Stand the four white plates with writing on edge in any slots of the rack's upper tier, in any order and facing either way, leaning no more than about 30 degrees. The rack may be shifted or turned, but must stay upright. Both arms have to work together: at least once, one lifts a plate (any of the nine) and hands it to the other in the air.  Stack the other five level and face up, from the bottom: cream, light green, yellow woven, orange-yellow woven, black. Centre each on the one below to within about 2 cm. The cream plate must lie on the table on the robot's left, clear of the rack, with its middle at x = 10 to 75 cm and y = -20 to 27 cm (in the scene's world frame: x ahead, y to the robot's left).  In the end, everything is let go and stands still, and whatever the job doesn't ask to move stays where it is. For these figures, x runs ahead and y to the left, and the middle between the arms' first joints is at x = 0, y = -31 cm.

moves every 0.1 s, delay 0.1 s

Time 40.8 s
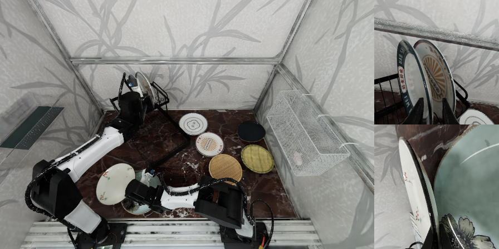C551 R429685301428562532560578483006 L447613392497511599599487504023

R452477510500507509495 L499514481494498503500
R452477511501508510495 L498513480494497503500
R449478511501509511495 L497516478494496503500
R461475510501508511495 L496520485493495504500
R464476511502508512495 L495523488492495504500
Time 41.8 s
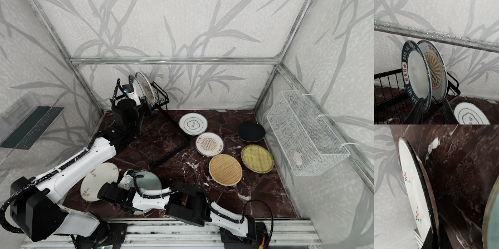C551 R404692304432562538557578474006 L448609379499508600599485502023

R477475509503505512495 L495526495491496505500
R480475509503505512495 L496525497492496505500
R481476510503505511495 L496524497492496505500
R481477510503505511495 L495524497492496505500
R481479510503505511495 L495523497492496505500
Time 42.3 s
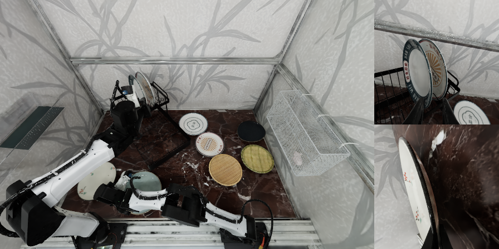C551 R399693305431560541553580472006 L448609377499509600599485502023

R484478509503504511495 L496523497492495505500
R487478507502503510495 L496524498492495505500
R488479506502503509495 L496525500491496505500
R488478506502503509495 L495525500491496506500
R488478506502503509495 L495525501491496506500
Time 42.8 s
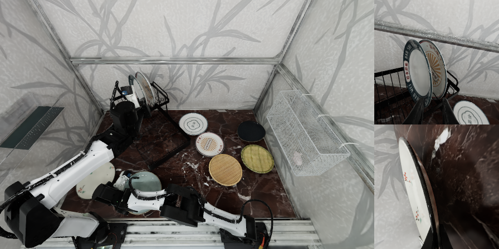C551 R398693306431559542552581472006 L448609376499508600599485502023

R489479506502503509495 L495525501492496505500
R490479505502502509495 L496522501493496505500
R491479504502501508495 L498519501494497504500
R491480504502501508495 L500514502496499503500
R492482503502501507495 L501510502497500502500
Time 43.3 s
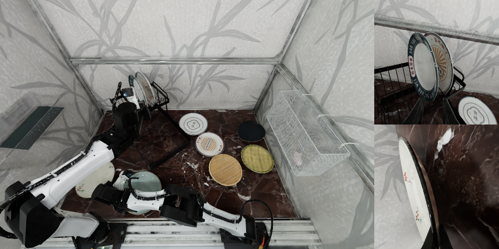C551 R397692306430557544549582472006 L446613376495513599599488506023

R494485502501500505495 L502507503
R497491501501500503495 L502505502
R500496500 L502503502
hold
L501498500
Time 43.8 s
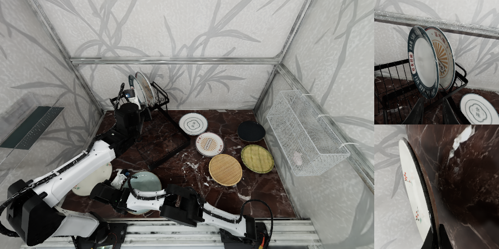C551 R394688307428552545544585472006 L446615376495516599599490507023

L501498500
L501498500
L501498500
L501498500
L501498500
L501498500
L500498500
L500498500
L500498500
R500497500
R499497500
